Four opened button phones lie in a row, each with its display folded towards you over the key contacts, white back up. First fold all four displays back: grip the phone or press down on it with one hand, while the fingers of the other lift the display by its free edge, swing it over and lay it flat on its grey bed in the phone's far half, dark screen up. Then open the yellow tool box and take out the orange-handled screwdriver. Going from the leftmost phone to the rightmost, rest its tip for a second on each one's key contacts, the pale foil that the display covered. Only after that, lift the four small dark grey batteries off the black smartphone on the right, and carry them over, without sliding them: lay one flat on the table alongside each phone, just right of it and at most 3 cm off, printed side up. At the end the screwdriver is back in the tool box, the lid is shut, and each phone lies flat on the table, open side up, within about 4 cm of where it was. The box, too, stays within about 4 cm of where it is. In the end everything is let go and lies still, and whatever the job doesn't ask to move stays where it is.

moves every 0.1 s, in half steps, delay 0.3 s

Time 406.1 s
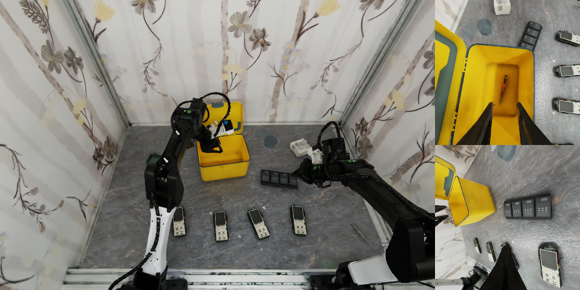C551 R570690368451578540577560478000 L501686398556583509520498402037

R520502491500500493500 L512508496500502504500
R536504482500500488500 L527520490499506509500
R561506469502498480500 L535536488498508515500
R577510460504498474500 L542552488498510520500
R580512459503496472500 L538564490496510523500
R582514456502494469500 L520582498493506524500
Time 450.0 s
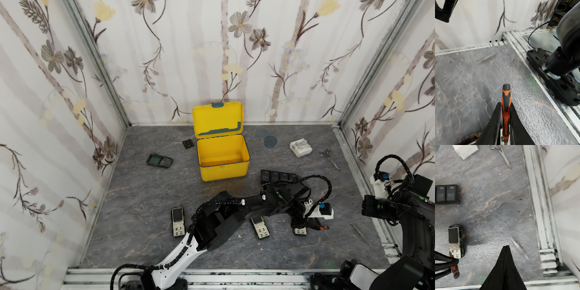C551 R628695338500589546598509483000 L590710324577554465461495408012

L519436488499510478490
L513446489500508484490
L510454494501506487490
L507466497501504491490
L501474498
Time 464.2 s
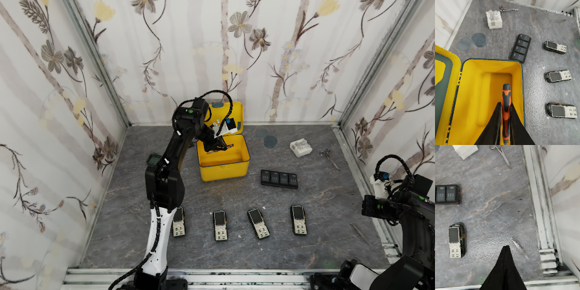C551 R628695338500589546598509483000 L507682396564577506515495401012

L499486497
L498490496
L499494497
L499494497
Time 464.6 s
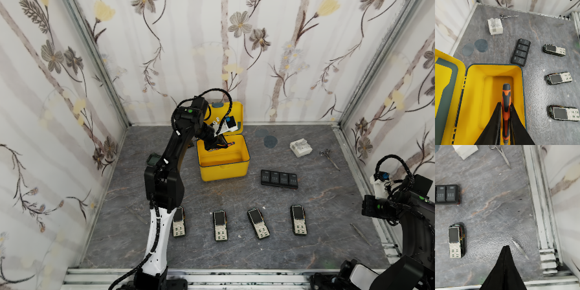C551 R628695338500589546598509483000 L508680396566575507514497401012

L498498499
hold
hold
hold
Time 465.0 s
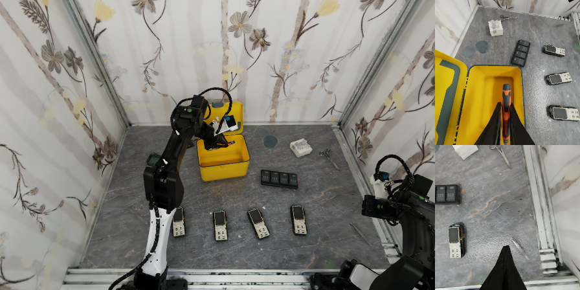C551 R628695338500589546598509483000 L508678396567574508514498401012

hold
hold
L498506499
L498508499
L499508502
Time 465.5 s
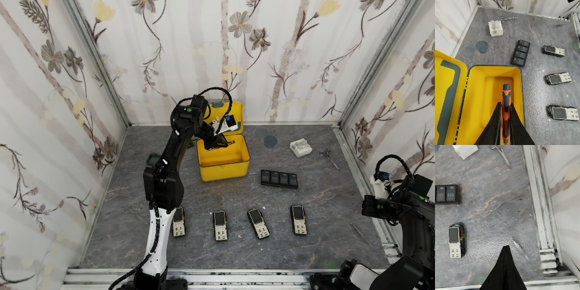C551 R628695338500589546598509483000 L507678396567574508514498401012

L499528502
L499546502498500503490
L500572504499500506490
L502578513505500508490
L504558516508500507490
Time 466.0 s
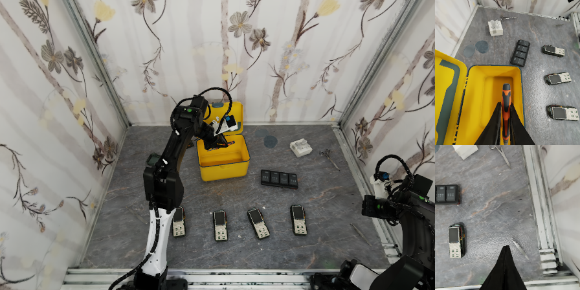C551 R628695338500589546598509483000 L507680395566575507514497401012

L506556522511500509490
L508560526512500512490
L509570517508500514490
L511584513503502518490
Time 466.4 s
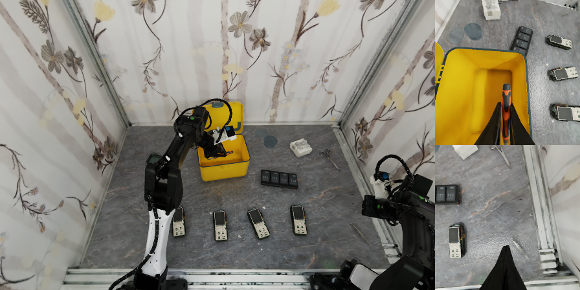C551 R628695338500589546598509483000 L506692395563578504515493401012

L511596516499502521490
L510606518498502522490
L509612517496500523490
L506590513496500519490
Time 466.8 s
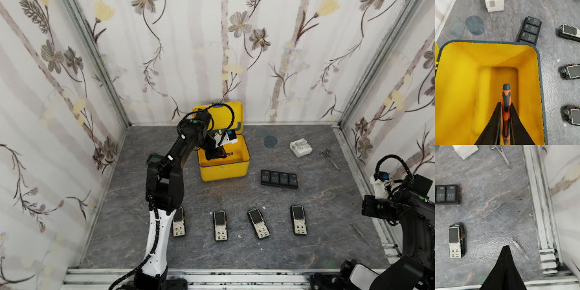C551 R628695338500589546598509483000 L506699397558581507515498401012

L506570513499500513490
L507556516501500510490
L506552513501500510490
L508556510499500509490
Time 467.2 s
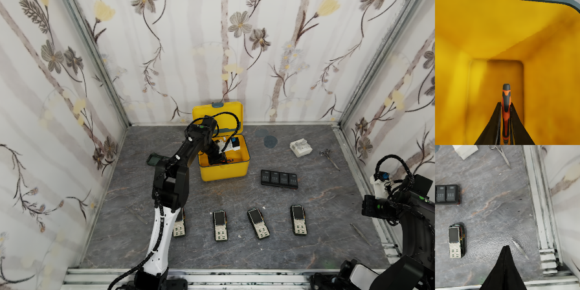C551 R628695338500589546598509483000 L507711398551586505514497401012

L509556505498500508490
L509554505498500508490
L509552505498500508490
L509550505498500508490
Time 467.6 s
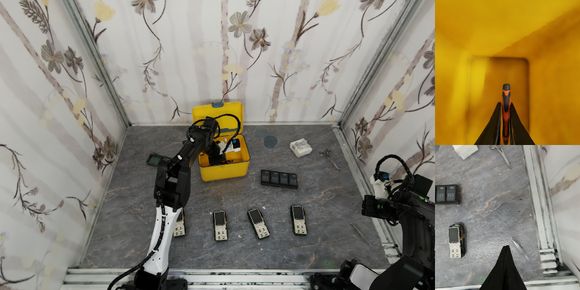C551 R628695338500589546598509483000 L507714400548588506515499401012

L509550505498500508490
L507548504496500507490
L508542502497500505490
L506538501
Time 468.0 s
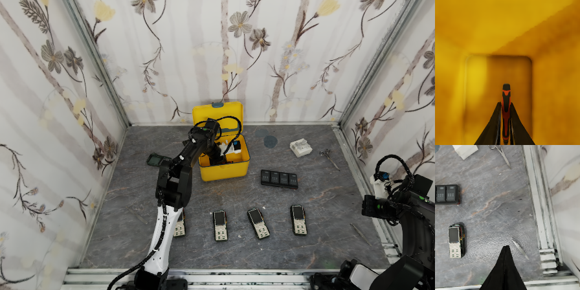C551 R628695338500589546598509483000 L507717400546589506515499401012

L505536499
L505536499
L507536497
L507532497
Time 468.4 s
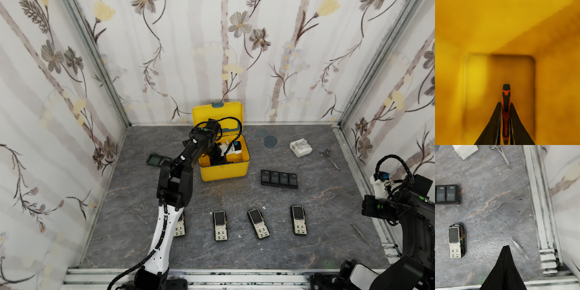C551 R628695338500589546598509483000 L507719401545589506514500401012

L505520499
L502508501
hold
L498496503
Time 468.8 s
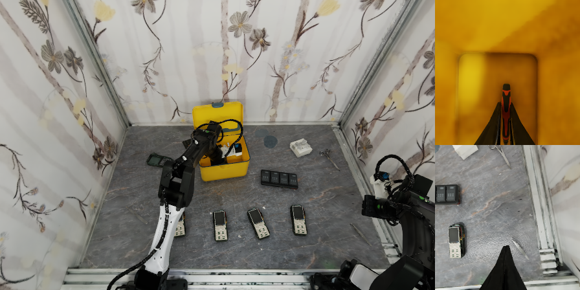C551 R628695338500589546598509483000 L508723400543590504514498401012

hold
hold
hold
hold
hold
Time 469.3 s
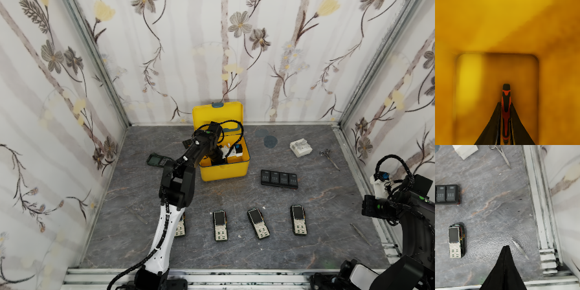C551 R628695338500589546598509483000 L508723400543590505514498401012

R491494504498500503500 L499500497500500500519
R480488509499502506500 L499500497500500500519
R473482514498502511500 L499480497499500502516
R466478517500502512500 L499460497
R460474520498504515500 L497432493500500496500
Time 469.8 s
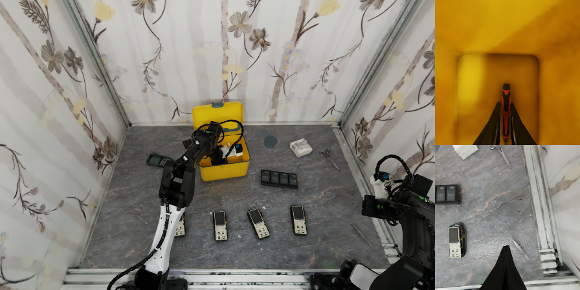C551 R628695338499589545598509483000 L508723401543590505514499401022

R453472521498504520500 L494418487500500488500
R456474518499504518500 L493424480497502486500
R456478518498504520500 L496396479500502481500
R453480516498504520500 L495374481505502475500
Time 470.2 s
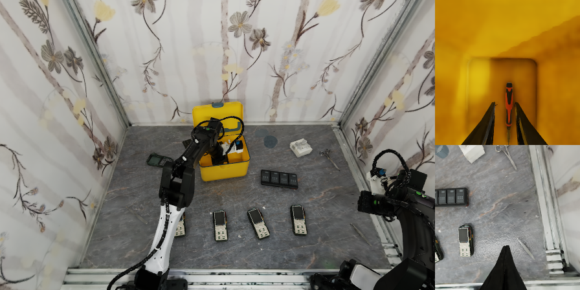C551 R623692340495589545598514483000 L509718402544590506514500401030

R451478520498504520500 L497358482507502472500
R450476521498504520500 L500350481509502470500
R449476523497504521500 L500358477507504469500
R447478522497504521500 L501368475504504470500
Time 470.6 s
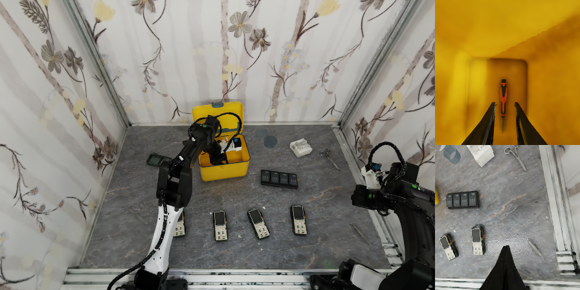C551 R617689343489589544596520482000 L508711399548587504515497401030

R438478526497506524500 L501376482506502471540
R429476530498506527500 L500376488506500474540
R424476534497506528500 L500394493509492477530
R425478537498506531500 L501412494509484482509
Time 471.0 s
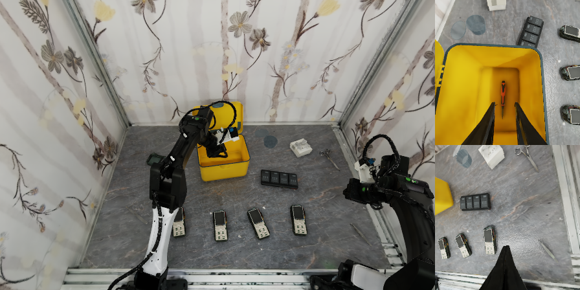C551 R609686347482588543594528482000 L507695399558581507516497401039

R424482538499508530500 L501432491509478485505
R423482543499508530500 L503438502513476487500
R421482546501508529500 L504438512517474487500
R424480550503508530500 L504438521519470488500
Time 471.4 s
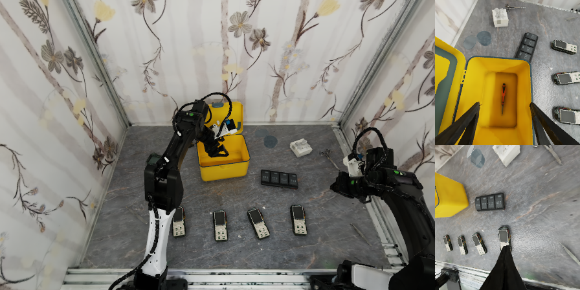C551 R598684351472587541590539480000 L506685398563577511520497402078

R426482549504508528500 L500440523521466489500
R426482549504506528500 L499436525521462489500
R428480550504506528500 L501430526522460490500
R428478550505506526500 L501426529525458489500
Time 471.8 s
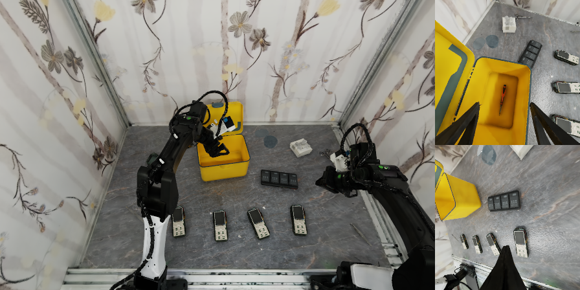C551 R586684355462584540584549477000 L506682398564574521533498406078

R432478548505506526500 L502424532525454489500
R433480546505504526500 L499424532525452489500
R436482545506504525500 L497422536528448489500
R436482545505504524500 L494422534528446489500
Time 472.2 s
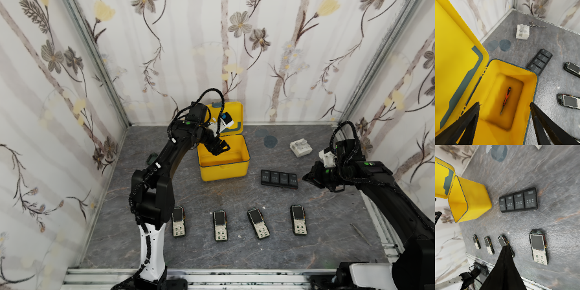C551 R575684360453579539577558474000 L505678401560571536551501414078

R437480544506504522500 L491420534528444489500
R437482544506504522500 L489416538529442487500
R439482543507504523500 L486414536529440487500
R439482543507502523500 L485416533529440487500
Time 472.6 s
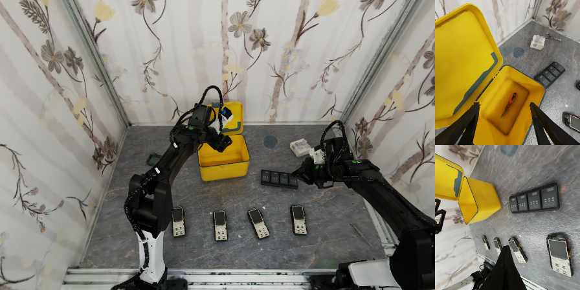C551 R566684365446575539570565472000 L505674404551568553569505428078

R440484541507502520500 L482416531527440486500
R441486540507502520500 L480414530527440486500
R441486540507502520500 L477408531530438485500
R443484541507502520500 L478400533532438486500
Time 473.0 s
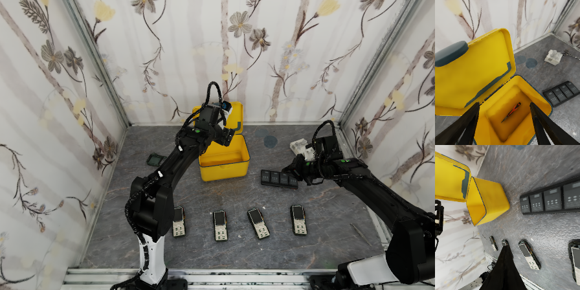C551 R558685369441570540564571470000 L505668409537562569585507448078

R444486539507502520500 L479406534532438486500
R448484536508502519500 L479426532526442488500
R457482533509500517500 L478458524517454491500
R462480529508500514500 L477474519513458494500
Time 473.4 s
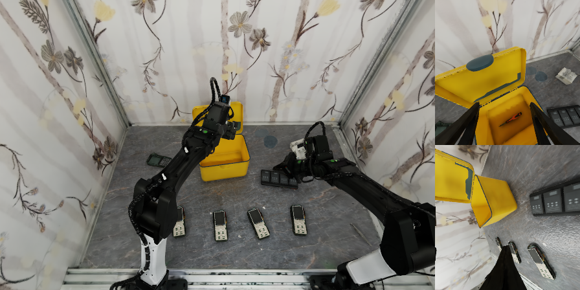C551 R551686373436566540558575468000 L505660412519554582596507473078

R466482526509500512500 L477476514510462494500
R467482524507500511500 L481470512512464496500
R472482520508498510500 L484472507511472497500
R474484520507498509500 L486478503508476498500
